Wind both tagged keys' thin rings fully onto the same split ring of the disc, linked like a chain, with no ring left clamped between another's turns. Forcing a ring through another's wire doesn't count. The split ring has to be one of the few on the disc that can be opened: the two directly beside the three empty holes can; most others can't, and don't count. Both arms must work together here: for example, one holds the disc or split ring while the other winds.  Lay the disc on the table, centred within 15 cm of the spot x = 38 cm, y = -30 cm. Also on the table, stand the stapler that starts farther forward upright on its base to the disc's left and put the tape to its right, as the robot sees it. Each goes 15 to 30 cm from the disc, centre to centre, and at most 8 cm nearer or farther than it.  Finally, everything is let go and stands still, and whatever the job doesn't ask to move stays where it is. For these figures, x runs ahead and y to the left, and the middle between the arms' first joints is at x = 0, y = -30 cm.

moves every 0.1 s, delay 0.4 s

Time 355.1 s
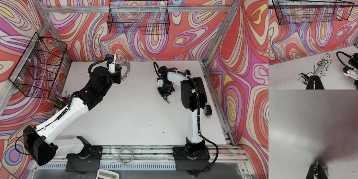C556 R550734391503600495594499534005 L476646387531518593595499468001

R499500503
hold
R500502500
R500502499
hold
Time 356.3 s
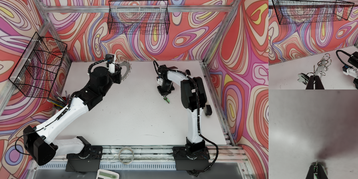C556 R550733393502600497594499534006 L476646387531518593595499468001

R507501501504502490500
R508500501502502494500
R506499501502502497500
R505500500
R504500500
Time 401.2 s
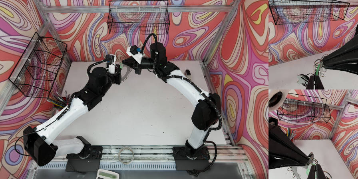C556 R483643391404515524522486596001 L477647387536517592593499464001

R508506493470512502499 L507499499505508498499
R508504493471512502499 L507497499506508497499
R508500492471511503499 L507493499508508496499
R508498491472510504499 L507490499509508495499
R508496491472509505499 L507488499509508495499
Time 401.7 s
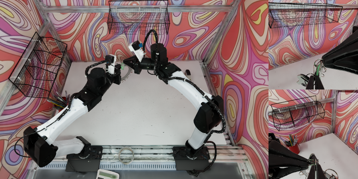C556 R484643391407519532535516592001 L478647387543513589590499457001

R508496490472508505499 L507487499509509495499
R506496490479506504499 L506486499508507496499
R505497490487503503499 L504488499507504497499
R503499491492502501499 L503489500505502498499
R502498491495501501499 L503489500505502498499
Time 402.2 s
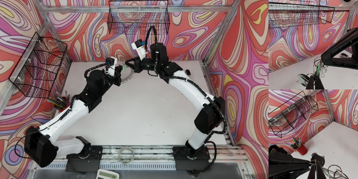C556 R487644391411527536545545577001 L480649387551508586586498449001

R502498491496500500499 L502489500505501498499
R502498491 L502489500505501498499
R501499491 L502490501504501498499
R500500493 L500492501503500498499
R498502494 L499494502
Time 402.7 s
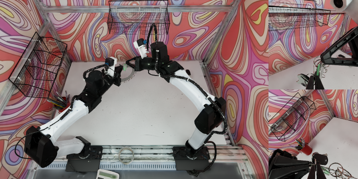C556 R488644390412529537547556569001 L481648387554505584584498446001

R497504495 L498496503
R497505495 L498497503
R497505495 L498497503
R498505496 L498497503
R498505496 L498497503
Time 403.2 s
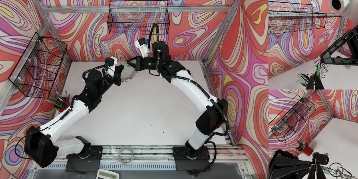C556 R489642389412529538548556568001 L482647386557502582582499443001

R498505496 L497497502
R498504496 L497497502
R499504497 L497496502
R499504497 L497496502
R499503498 L497497502
R499502498 L497497502
R499502498 L498497501
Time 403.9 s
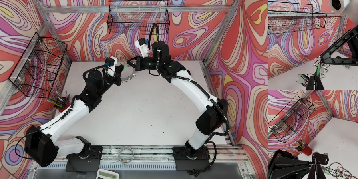C556 R489642390412529539548556567001 L482647387557502582582499443001

R499502498 L498497501
R499502499 L498498501
R499502499 L498498501
R499502499 L498498501
R499502499 L498498501
R499502499 L498498501
R499502499 L498498501
R499502499 L498498501
R499502499 L498498501
L498501502
R500502501 L497502502
L497502502
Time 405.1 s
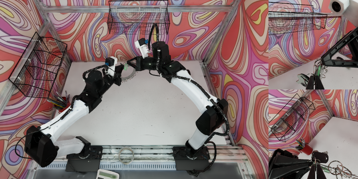C556 R489642389412530537548557567002 L482646386556501583583499444001

L498502501
L499503501
L499503501
L499503501
L499503500
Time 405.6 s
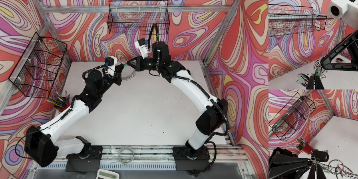C556 R489643389412530537547557567002 L482645386556500583583499444001

R502500501493501501499 L501503500501502499499
R504499500486500502499 L503503500503504498499
R505499500479499503499 L504503500504506497499
R506497498475498505499 L505504500505507496499
R506497496473497506499 L507504499506509496499
R507497495472496506499 L508503499506509496499
R506494494472495507499 L508500498506509496499
R506492494473494509499 L508499498506509496499
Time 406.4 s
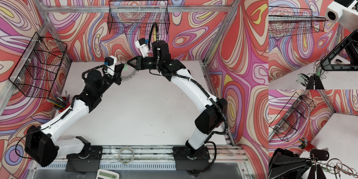C556 R489643389411532534546564561002 L483644387558498581581499442001

R506491493473494510499 L508499497506510495499
R506491493473493511499 L508500497507510494499
R506491493474492512499 L507500496508510493499
R505490492475491513499 L507499496509510493499
R505488492478490513499 L506497496509509492499
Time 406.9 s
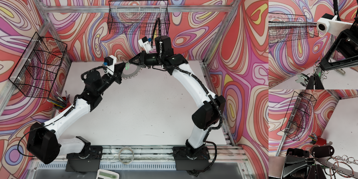C556 R492641389408532522539583541002 L485642387564490576576498435001

R504488493481489513499 L506497496509509491499
R504490494483488510499 L505499496509509491499
R504492494486487508499 L505498496509508491499
R504491494488486507499 L504497495509508491499
R505486493490486507499 L504495494509508490499
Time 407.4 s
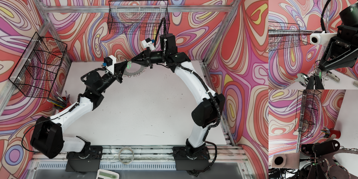C556 R495639389403523510524595518002 L488640387571477567569498427001

R505484492491485508499 L504495493509509490499
R506485492492485508499 L505497494508509491499
R506486492492485508499 L506499494507509491499
R506486493493486508499 L506498495507509491499
R505487493496489506499 L504498495505507494499
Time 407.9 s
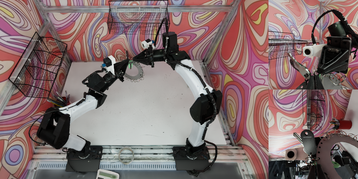C556 R497637389401514496514599505002 L490638388572463558562498421001

R504490494498492504499 L503499496503505497499
R502494495499494502499 L502501496501503499499
R502497498499496501499 L502505499
R502499500498498501499 L502507501
L502508502
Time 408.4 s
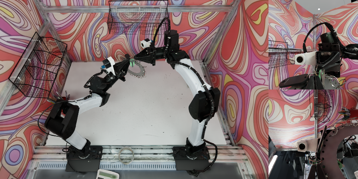C556 R498634388402505482505600498002 L492636387572450547554499416001

L502509502
L502509502
L502508502
L502508502
L502507502
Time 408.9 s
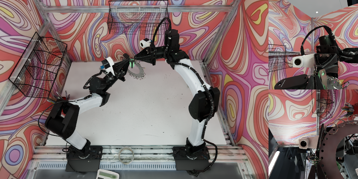C556 R498632387402503478503600498002 L492634386572447545553500415001

L502507502
L501506502
L501505501
L501505501
L501505501
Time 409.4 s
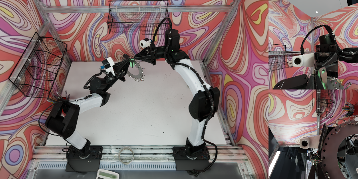C556 R498632387402503478503600497002 L492635386572448545553500415001

L500504501
L500503501
hold
hold
hold
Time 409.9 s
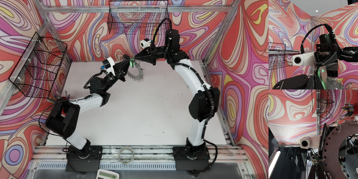C556 R499633387402503478503600497002 L493636386573449545552499415001

hold
hold
hold
hold
hold
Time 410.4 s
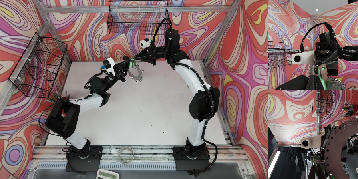C556 R499633387402503478503600497002 L493636386573449546552499415001

hold
hold
hold
hold
hold
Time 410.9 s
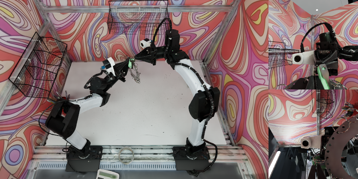C556 R499633387402503478503600497002 L493636386573449546552499415001

hold
hold
hold
hold
hold
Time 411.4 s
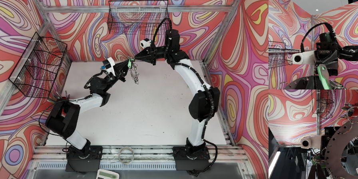C556 R499633387402503478503600497002 L493636386573449546552499415001

L500499499500500500514
L500499499500500500509
L500499499500500500506
R500499498
R500499498
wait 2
L499501499
